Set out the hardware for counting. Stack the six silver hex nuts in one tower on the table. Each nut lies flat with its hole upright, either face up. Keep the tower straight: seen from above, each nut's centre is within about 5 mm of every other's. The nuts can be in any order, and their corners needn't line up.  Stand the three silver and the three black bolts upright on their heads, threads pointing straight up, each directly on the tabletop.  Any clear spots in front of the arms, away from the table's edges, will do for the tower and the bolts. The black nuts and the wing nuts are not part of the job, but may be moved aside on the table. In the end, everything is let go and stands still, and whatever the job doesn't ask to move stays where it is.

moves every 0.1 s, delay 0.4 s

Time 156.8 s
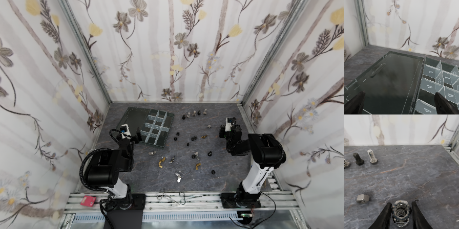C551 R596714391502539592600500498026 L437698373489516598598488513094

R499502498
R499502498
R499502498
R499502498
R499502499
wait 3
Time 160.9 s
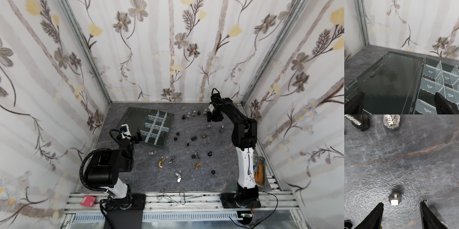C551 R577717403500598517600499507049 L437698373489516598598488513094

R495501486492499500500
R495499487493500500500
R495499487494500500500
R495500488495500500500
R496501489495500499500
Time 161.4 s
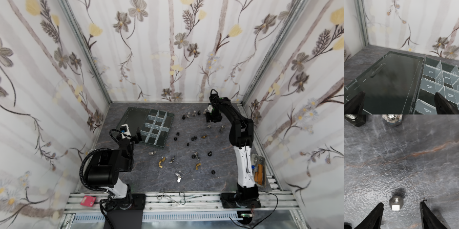C551 R577720403500599512600499507049 L437698373489516598598488513094

R498501491496500499500
R500500495
R501500498
hold
hold
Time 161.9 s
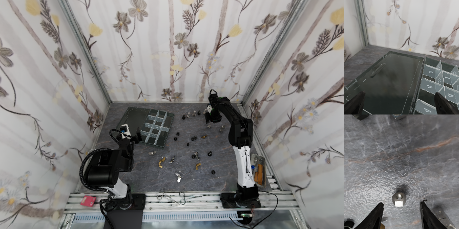C551 R575720401500600509600500508049 L437698373489516598598488513094

hold
hold
R499503500497500500490
R498505498493501500490
R498510498493501500494
R500514494493501500500
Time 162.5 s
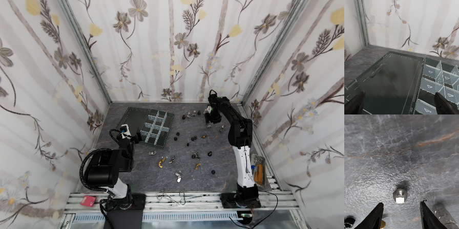C551 R575720400500600507600499507049 L437698373489516598598488513094

R500514491494501500500
R500510495497500500500
R499508497
R500509497
R500512496
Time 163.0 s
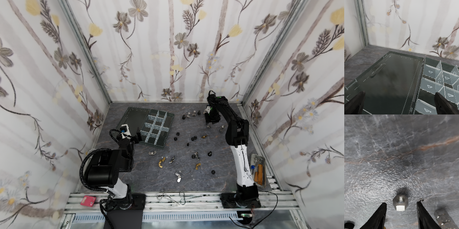C551 R575723401501600502600499507040 L437698373489516598598488513094

R500512496
R499507498
hold
R499498501
R499497500
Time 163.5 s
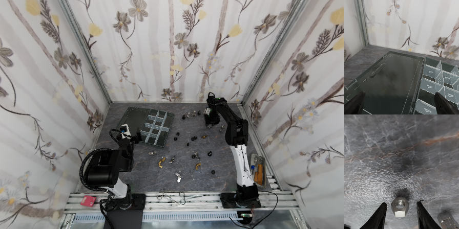C551 R575727399501600499600499506040 L437698373489516598598488513094

R499497499
R499495499
R499493501
R499492502
R499492502
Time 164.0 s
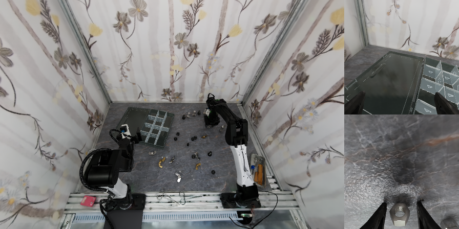C551 R575729399501600499600499506040 L437698373489516598598488513094

R499492502
R499493501
R499495501
hold
hold
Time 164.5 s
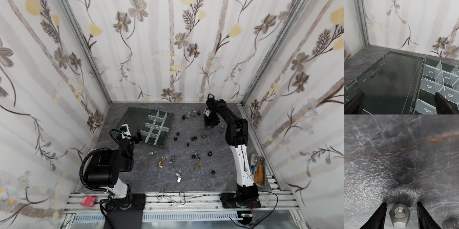C551 R575729399501600499600499506040 L437698373489516598598488513094

R500502499
R501502499
R501502500
R501502500
R501502499
R501502499
R500502500
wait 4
R500503500
R500504500
R500505500
R500506500
R499506500
R500506500
R500506500
R500506500
R500506500
R500506499
R500506499
R500506498
R500504499
R500504499
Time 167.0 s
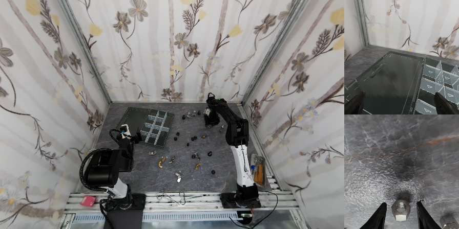C551 R575727399500600501600499506040 L437698373489516598598488513094

R500503499
R500503499
R500502499
hold
hold
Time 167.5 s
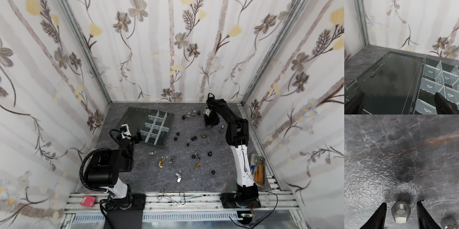C551 R575728399501600501600499506040 L437698373489516598598488513094

hold
hold
R499500500500500500460
R499500500500500500460
R500500500500500500475
R500500501500500500475
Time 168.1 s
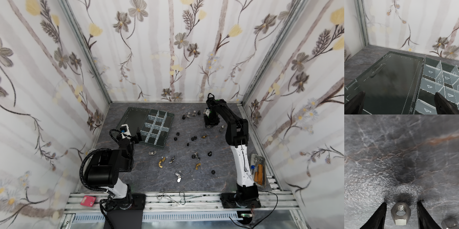C551 R575729399501600500600499506040 L437698373489516598598488513094

R500500501500500500475
R500491501
R500483501
R500468501505500500490
R500456500509500501490
R501445498516500501490
R502430503525500502490
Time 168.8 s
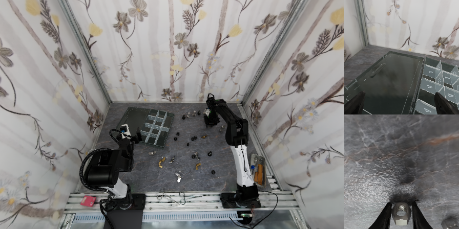C551 R575729399501600500600499506026 L437698373489516598598488513094

R505422508533500503490
R508422514537500503490
R510433515538501502490
R511443515538501502490
R513458515538501501490
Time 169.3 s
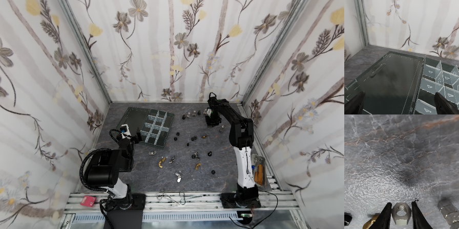C551 R575720394500600506600500507026 L437698373489516598598488513094

R513465516539501501490
R512467518540501501490
R512465520542501502490
R512460522543501502490
R514456523544502502490
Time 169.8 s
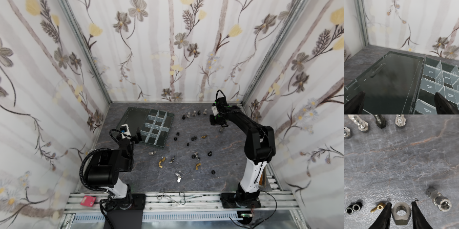C551 R576706391495592538600502508026 L437698373489516598598488513094

R514453523545502502490
R514452521546502502490
R514451518546503503490
R514448517546503503490
R513450516547502503490
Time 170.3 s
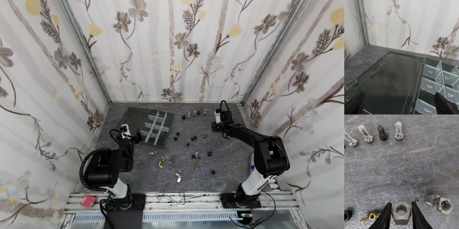C551 R579709388493575565600501510026 L437698373489516598598488513094

R513454515547502503490
R511465513540502502490
R509469511533501502490
R507462511530501502490
R507459511527501502490
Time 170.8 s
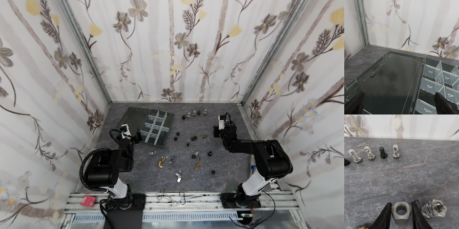C551 R582710388491547588600501509026 L437698373489516598598488513094

R507463507522501501490
R506470505517501501490
R506475504514501501490
R506481503512501501490
R506485503510501500490
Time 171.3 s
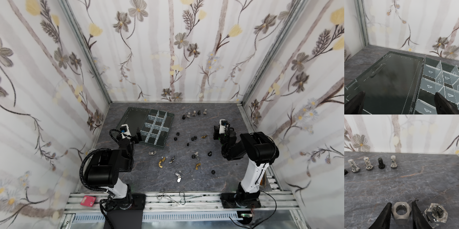C551 R583712390491527596600500509026 L437698373489516598598488513094

R506483502510502500490
R507479502509502500490
R507477502509502500490
R506478502509501500490
R506478502509501500490
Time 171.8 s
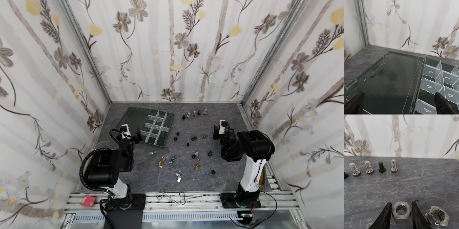C551 R583713390491521597600500509026 L437698373489516598598488513094

R506478502509501500490
R506480502508502501490
R503484502506501501490
R501488501504500500490
R501492501
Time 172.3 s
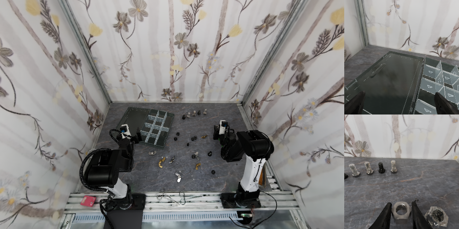C551 R584712390491519598600500509026 L437698373489516598598488513094

R501494500
R500496500
hold
hold
R499502500
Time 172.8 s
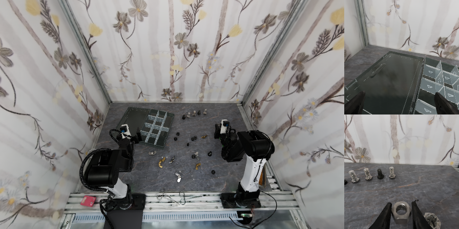C551 R585708391492514599600500508026 L437698373489516598598488513094

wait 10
R510502500499503500490
R517502501500505500490
R519502501500505501490
R519502500500505501490
R516503500500504500490
R514504500500504500490
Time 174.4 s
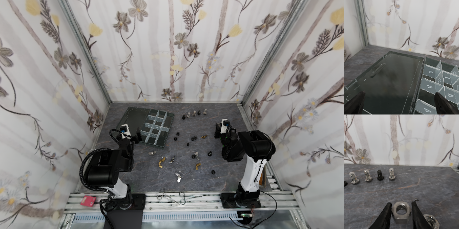C551 R586707391493513599600500507026 L437698373489516598598488513094

R512504500500504501490
R511506500500503501490
R511508500500503500490
R510508500
R507510500
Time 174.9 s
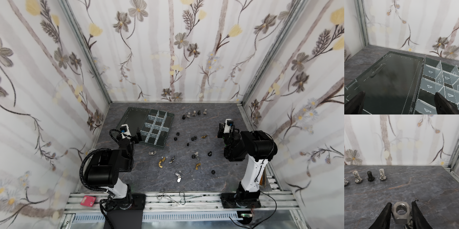C551 R592707391498513599600500502026 L437698373489516598598488513094

R505509500
R503507500
R503505500
R502503500
R502504500
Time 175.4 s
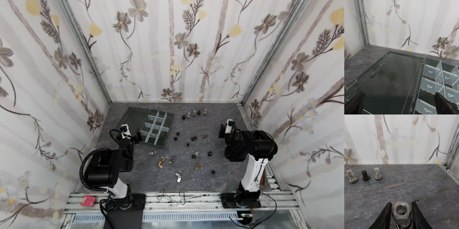C551 R595709391501514599600500499026 L437698373489516598598488513094

R502504500
R502505500
R502504500
hold
hold
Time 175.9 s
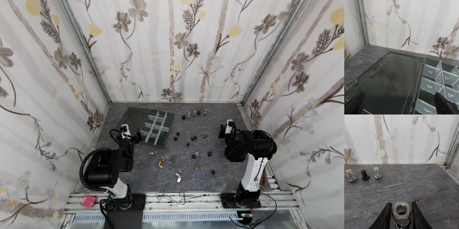C551 R595709391501513599600500499026 L437698373489516598598488513094

hold
hold
hold
hold
R500501500500501501514
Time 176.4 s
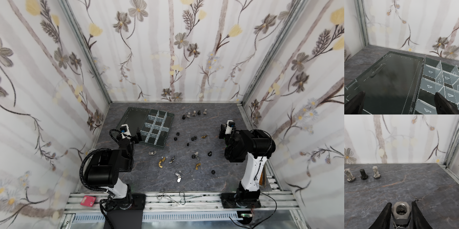C551 R596710391501513599600500499026 L437698373489516598598488513094

R500501500500501501512
R500500500500501501511
hold
hold
hold
R500484500
